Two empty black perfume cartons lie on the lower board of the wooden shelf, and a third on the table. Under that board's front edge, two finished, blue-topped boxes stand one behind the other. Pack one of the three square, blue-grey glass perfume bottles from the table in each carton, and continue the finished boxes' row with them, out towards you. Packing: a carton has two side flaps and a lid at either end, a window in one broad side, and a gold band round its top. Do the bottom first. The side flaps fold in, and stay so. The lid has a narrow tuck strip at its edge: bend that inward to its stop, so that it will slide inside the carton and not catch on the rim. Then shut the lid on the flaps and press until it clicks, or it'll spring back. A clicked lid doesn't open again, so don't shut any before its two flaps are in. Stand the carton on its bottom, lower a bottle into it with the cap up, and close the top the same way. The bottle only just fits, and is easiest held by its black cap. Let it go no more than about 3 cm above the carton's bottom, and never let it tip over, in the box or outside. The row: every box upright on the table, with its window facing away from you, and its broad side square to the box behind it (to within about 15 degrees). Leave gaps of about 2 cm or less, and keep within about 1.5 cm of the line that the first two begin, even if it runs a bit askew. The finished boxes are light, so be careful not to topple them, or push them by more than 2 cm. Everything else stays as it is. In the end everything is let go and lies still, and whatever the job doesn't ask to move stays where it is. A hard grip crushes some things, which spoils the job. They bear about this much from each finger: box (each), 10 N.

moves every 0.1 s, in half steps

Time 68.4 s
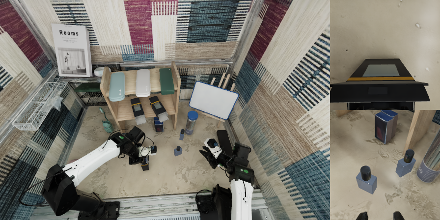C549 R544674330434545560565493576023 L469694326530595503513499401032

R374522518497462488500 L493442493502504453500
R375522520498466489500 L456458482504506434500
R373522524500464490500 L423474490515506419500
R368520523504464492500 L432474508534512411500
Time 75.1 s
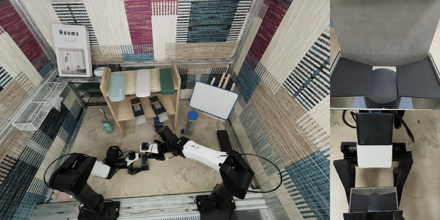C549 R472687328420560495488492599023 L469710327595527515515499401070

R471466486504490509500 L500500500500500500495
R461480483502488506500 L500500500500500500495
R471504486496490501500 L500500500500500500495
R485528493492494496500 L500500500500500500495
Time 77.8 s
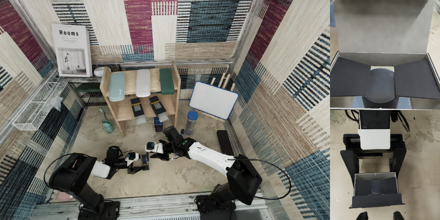C549 R479687328419559497491493599023 L470710326595527514515499401061

R513530498494502495500
R512534499493502493500
R512536499493502493500
R512532499493502493500
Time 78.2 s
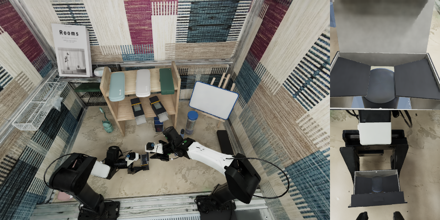C549 R479689328420560496491495599023 L470710326595527514515499401061

R512526499495502496500
R512522499495502496500
R512520499
R512520499
R512520499
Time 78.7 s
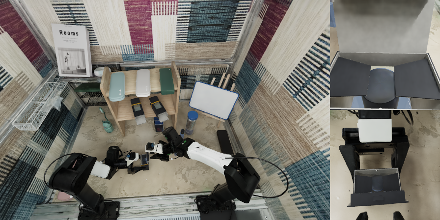C549 R479690328421561496491495600023 L470710326595527514515499401061

R512518499
R507512500
R503504501
hold
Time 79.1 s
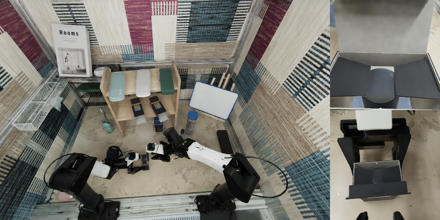C549 R480692328422562496492497600023 L470710326595527514515499401061

hold
R486502497500496500495
R471504493500492500495
R460498491501490502495
R449480493503488505495
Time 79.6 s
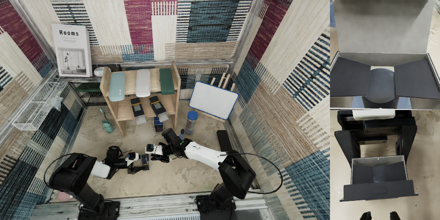C549 R479696328424564493491500600016 L470710326595527514515499401061

R442466494507486507495
R443466495508488509495
R448480492505488507495
R454490490502490503500
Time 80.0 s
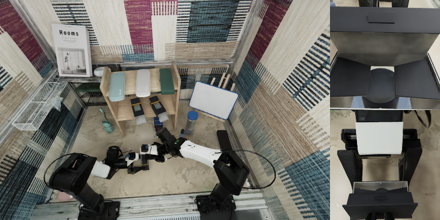C549 R472695327423563489486499599008 L470710326595527514515499401061

R455496494501490502500
R458498495501490502500
R465502495500492500500
R473506492500494500500
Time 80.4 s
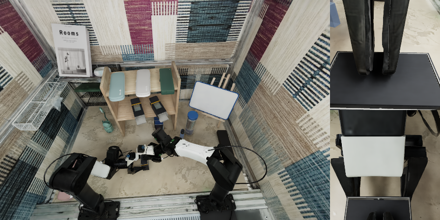C549 R468697327424564487483500599007 L470710326595527514515499401061

R484512494499496498500
R494520495497498495500
R495520493497498495500
R498520494497498492500
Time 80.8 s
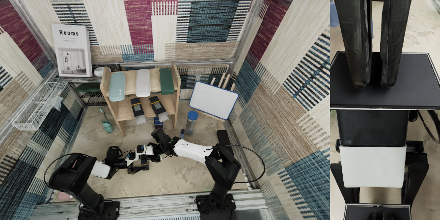C549 R467697327423563485482500598007 L470710326595527514515499401061

R499520496497500492500
R501520494496500491500
R501504494501500494500
R501488494503500498500
R511468495507502503500
R518448498510504508500
R539442500512508507500
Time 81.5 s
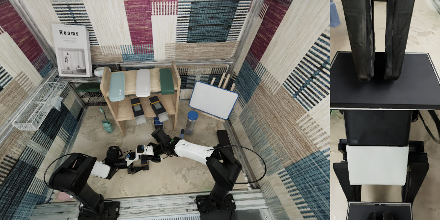C549 R468695326423562486482499598007 L470710326595527515515499401061

R549440505511512509500
R551448507511512509500
R536464510507510507500
R527470508506508505500
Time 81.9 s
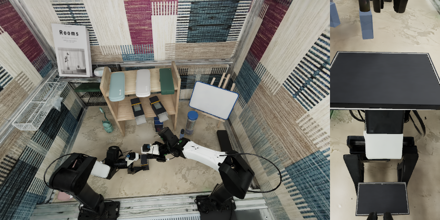C549 R474690327421560492486496599007 L470710326595527515515499401061

R525472507506506505500
R528470505508508504500
R526466506509506506500
R522466504509506506500
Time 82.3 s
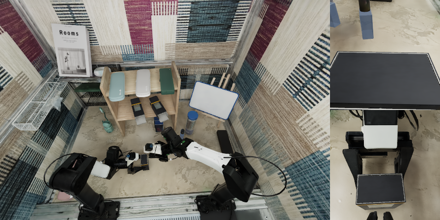C549 R477689328420560494489495599007 L470710326595527515515499401061

R521470505507506507500
R522472504506506505500
R519472504506506505500
R512472504506504505500
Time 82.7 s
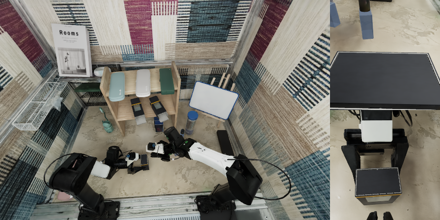C549 R480688328420559497492494599007 L470710326595527515515499401061

R508476502506502505500
R506478501505502504500
R506478501505502504500
R506478501505502504500
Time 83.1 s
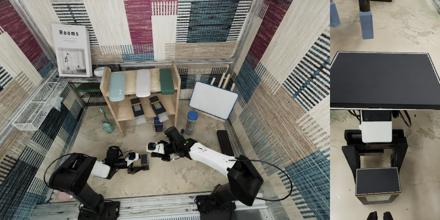C549 R480687328419559497492493599007 L470710326595527515515499401061

R504480502505502504500
R504488502
hold
hold
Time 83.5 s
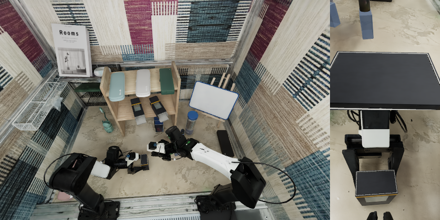C549 R481685328418558499493491599007 L470710326595527515515499401061

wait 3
R543482502503512505500 L499480496494500502500
R587462503507526510500 L497462492491500504500
R625456499502540513500 L495442511494490509500
R634456493496548515500 L495428535505482514500
